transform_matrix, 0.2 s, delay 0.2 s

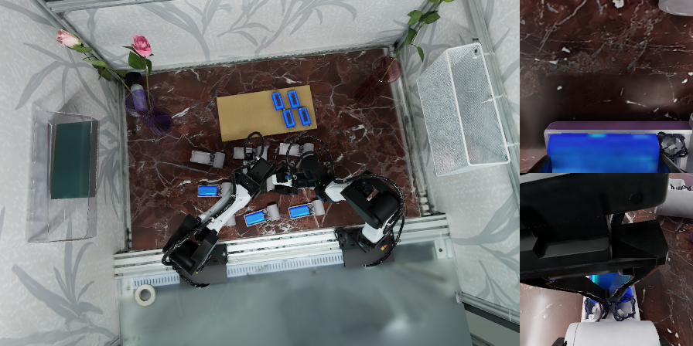R 236 12 29, 5 91 -41, 100 -6 -1, 56. L 238 93 30, 16 -1 -99, -6 -100 0, 68. Camera 108 72 1103, 16 -2 -99, -11 -99 0
right matrix: 0.037 0.998 0.052 0.236 0.405 -0.063 0.912 0.012 0.913 -0.013 -0.407 0.029; gripper: 0.056
left matrix: 0.986 -0.060 0.156 0.238 -0.059 -0.998 -0.010 0.093 0.157 0.000 -0.988 0.030; gripper: 0.068

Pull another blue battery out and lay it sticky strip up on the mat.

right matrix: 0.037 0.998 0.053 0.236 0.399 -0.063 0.915 0.012 0.916 -0.013 -0.400 0.030; gripper: 0.015
left matrix: 0.985 -0.057 0.162 0.240 -0.057 -0.998 -0.004 0.102 0.162 -0.006 -0.987 0.072; gripper: 0.055
